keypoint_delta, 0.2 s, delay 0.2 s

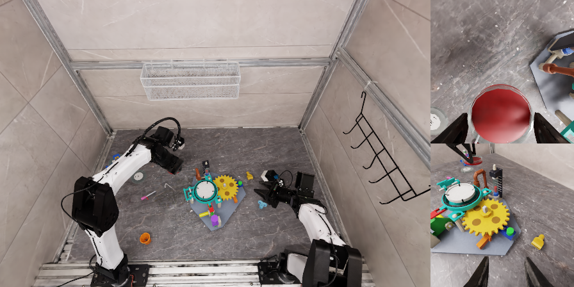R 176 760 392, -74 42 53, 58 -1 82, 40. L -196 766 503, 16 95 27, 85 1 -52, 69. Camera 896, -1 77 64, 100 1 0

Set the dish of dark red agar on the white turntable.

R500500500502500504497500496 L562461442498497482537499499
